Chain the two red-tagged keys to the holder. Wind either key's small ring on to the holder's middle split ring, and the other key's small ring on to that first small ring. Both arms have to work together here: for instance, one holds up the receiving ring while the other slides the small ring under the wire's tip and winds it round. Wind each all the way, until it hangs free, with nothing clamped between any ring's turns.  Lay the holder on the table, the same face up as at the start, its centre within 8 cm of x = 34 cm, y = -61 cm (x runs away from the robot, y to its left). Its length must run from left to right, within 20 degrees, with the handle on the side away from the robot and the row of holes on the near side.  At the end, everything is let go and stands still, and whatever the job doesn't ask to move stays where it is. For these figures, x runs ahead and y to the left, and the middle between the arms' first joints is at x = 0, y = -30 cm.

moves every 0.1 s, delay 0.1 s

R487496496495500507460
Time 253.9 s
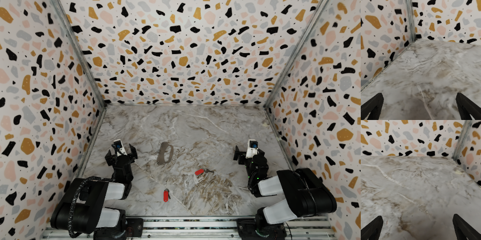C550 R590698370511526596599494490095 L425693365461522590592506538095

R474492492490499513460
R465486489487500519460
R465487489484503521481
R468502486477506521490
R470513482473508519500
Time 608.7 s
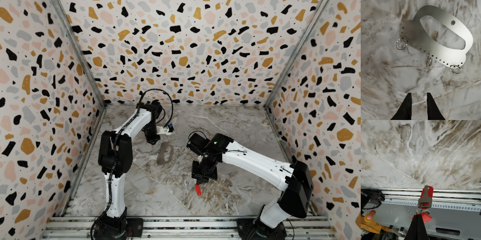C550 R520685316477595479597520483002 L466701376499600498536498407020

R506501493498501496500
R504500494498500497500
R503500496
R502500498
hold
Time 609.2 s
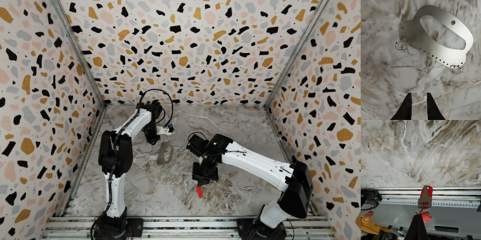C550 R522685314480595477597516483002 L466701376499600498536498407020

hold
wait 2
R499498503505496506500 L505508499
R498495506509492511500 L509516497
R499493508514488514500 L513522494
R500490510517485517500 L514526493
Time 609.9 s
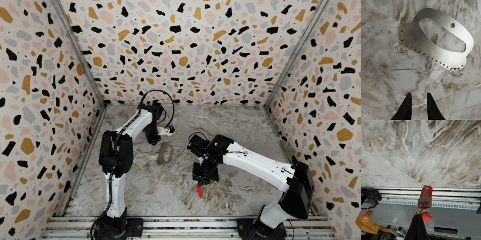C550 R521685314478595479597520486002 L468703376499600498535499406020

R498490511519484518500 L514525495
R497491513520484518500 L513524497501497499500
R497492515521484517500 L508517499501497499500
R496491517522484517500 L504510501502497499500
R495490518523485517500 L502504502501497499500
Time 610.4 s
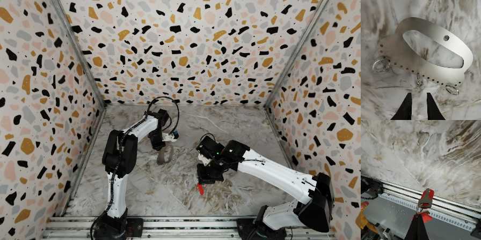C550 R522682316463593492592538509002 L472711373499600497534498406020

R494489518524485517500
R493488518525485516500
R493487518526486516500
R493486519527486516500
R493485519528487516500
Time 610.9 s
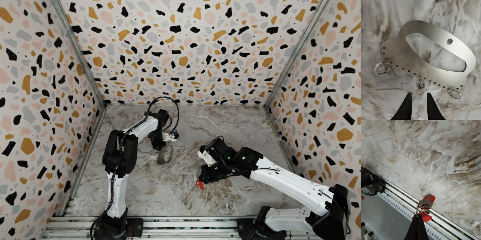C550 R522680319449586505582546534002 L473712374499600499536499407020

R492484520529487515500
R491483520530488515500 L499501498
R491482521531488515500
R492481521531489515500
R492479521532489514500
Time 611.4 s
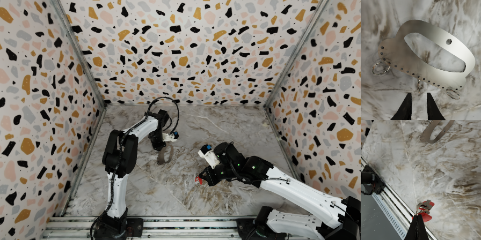C550 R522678322436575520568542560002 L473712373499600498536498407020

R491477521533490514500
R491476521534491514500
R492475521534492514500
R493473521534493513500
R493471520535493513500
